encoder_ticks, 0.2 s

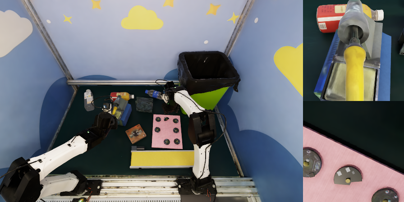R joints 16 117 101 -62 0 -8, 426 -184 106, 19 6 -98, 40 -92 2, 51. L joints -33 70 40 -3 -24 -15, 342 169 172, 86 -5 -50, -7 -100 -1, 14. Camera -121 -53 879, 64 -2 -77, -1 -100 1
2234,3384,3195,1347,2047,1958,51,1676,2841,2500,2010,1770,1874,14

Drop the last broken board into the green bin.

2240,3416,3166,1356,2038,1949,52,1666,2817,2487,1996,1764,1863,0
